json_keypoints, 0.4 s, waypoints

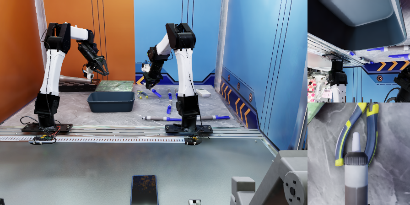R 409 -125 88, 44 27 -85, 53 -85 1, 18. L 319 106 188, -30 -66 -69, 92 -40 -2, 24. Camera -976 -165 491, 94 1 -34, 1 -100 0
{"right": {"points": [355.5, -157.1, 190.2, 398.7, -108.3, 87.6, 419.0, -140.9, 87.9]}, "left": {"points": [354.8, 185.2, 270.2, 338.8, 97.4, 187.2, 298.8, 114.8, 187.9]}}

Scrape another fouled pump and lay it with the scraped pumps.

{"right": {"points": [415.9, -177.4, 190.3, 464.2, -152.1, 83.0, 470.0, -171.2, 82.9]}, "left": {"points": [343.0, 159.4, 254.6, 313.6, 70.2, 179.3, 295.3, 78.2, 179.6]}}
